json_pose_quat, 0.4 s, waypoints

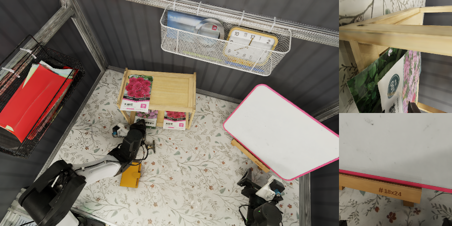R 383 -338 81, 91 -18 -36, -22 -97 -8, 90. L 472 213 51, 88 13 -46, 46 3 89, 21. Camera 232 -1 807, 40 13 -91, 30 -95 0
{"right": {"position": [0.383, -0.338, 0.081], "rotation": [0.032, 0.818, -0.115, 0.563], "gripper": 0.090}, "left": {"position": [0.472, 0.213, 0.051], "rotation": [0.334, 0.569, 0.636, 0.400], "gripper": 0.021}}

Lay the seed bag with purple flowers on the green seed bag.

{"right": {"position": [0.383, -0.338, 0.082]}, "left": {"position": [0.449, 0.215, 0.053], "rotation": [0.332, 0.563, 0.647, 0.392], "gripper": 0.022}}
